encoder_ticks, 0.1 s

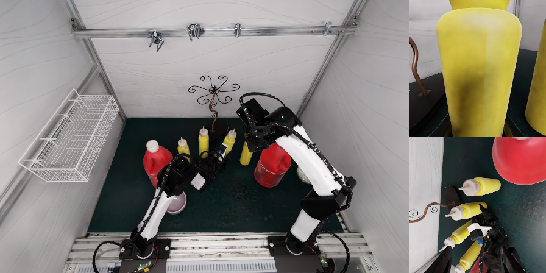R joints 39 100 125 -91 21 113, 317 -130 322, 52 -5 -86, -84 -20 -50, 56. L joints -42 135 62 73 -7 8, 443 -60 83, 82 -57 -1, -56 -81 -14, 48. Camera -134 61 880, 64 -1 -76, -2 -100 0
2490,3186,3465,1015,2285,3337,56,1576,3589,2748,2878,1966,2141,48

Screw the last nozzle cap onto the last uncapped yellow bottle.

2489,3187,3472,1014,2272,3339,56,1547,3616,2811,2902,1774,2088,44
